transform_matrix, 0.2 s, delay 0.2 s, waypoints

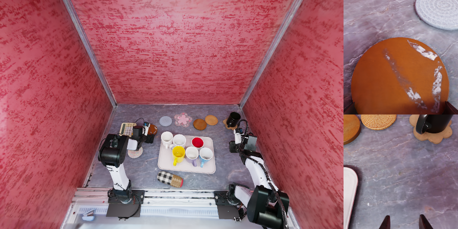R 294 -356 111, 70 0 -72, 0 -100 0, 32. L 421 230 14, 73 -24 -64, -31 -95 0, 95. Camera -149 37 928, 64 1 -76, 1 -100 0
right matrix: 0.719 -0.003 0.695 0.294 0.000 -1.000 -0.004 -0.356 0.695 0.003 -0.719 0.111; gripper: 0.032
left matrix: 0.613 -0.314 0.725 0.421 -0.201 -0.949 -0.242 0.230 0.764 0.003 -0.645 0.014; gripper: 0.095

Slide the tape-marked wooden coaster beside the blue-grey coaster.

right matrix: 0.718 -0.005 0.696 0.295 -0.001 -1.000 -0.006 -0.357 0.696 0.003 -0.718 0.111; gripper: 0.031
left matrix: 0.660 -0.362 0.658 0.462 -0.239 -0.932 -0.272 0.237 0.712 0.022 -0.702 -0.005
